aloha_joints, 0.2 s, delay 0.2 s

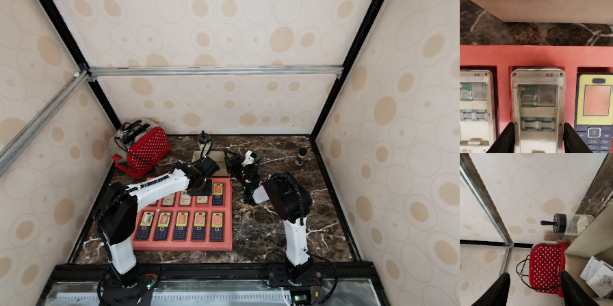R joints 27 118 50 72 -5 87, 466 -51 157, 85 53 5, 7 -2 -100, 56. L joints -42 107 81 -49 -11 -41, 320 59 85, 32 -2 -95, -1 -100 2, 48. Camera -129 -55 885, 64 -1 -77, -1 -100 0
[-0.727, 1.871, 1.407, -0.856, -0.199, -0.711, 0.51, 0.475, 2.065, 0.867, 1.251, -0.096, 1.518, 0.59]

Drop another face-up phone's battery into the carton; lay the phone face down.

[-0.727, 1.871, 1.407, -0.856, -0.199, -0.711, 0.39, 0.473, 2.081, 0.863, 1.224, -0.088, 1.567, 0.60]
